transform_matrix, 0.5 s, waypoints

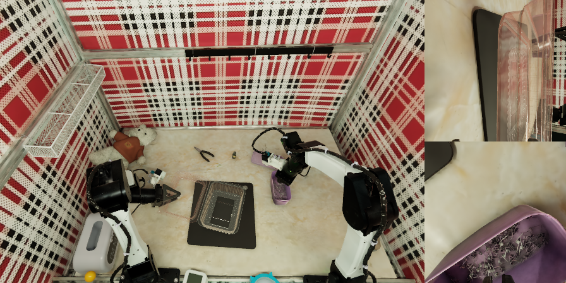R 368 -170 82, 14 17 -98, 80 -59 1, 8. L 295 261 49, 21 -90 -39, -9 -41 91, 47. Camera -148 64 899, 66 5 -75, 5 -100 -3
right matrix: 0.577 0.805 0.139 0.368 0.786 -0.593 0.172 -0.170 0.220 0.010 -0.975 0.082; gripper: 0.008
left matrix: 0.973 -0.085 0.214 0.295 0.161 -0.413 -0.896 0.261 0.165 0.907 -0.388 0.049; gripper: 0.047

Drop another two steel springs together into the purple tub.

right matrix: 0.575 0.808 0.127 0.368 0.787 -0.589 0.183 -0.174 0.223 -0.005 -0.975 0.064; gripper: 0.023
left matrix: 0.973 -0.083 0.214 0.295 0.162 -0.412 -0.897 0.261 0.163 0.907 -0.387 0.049; gripper: 0.048
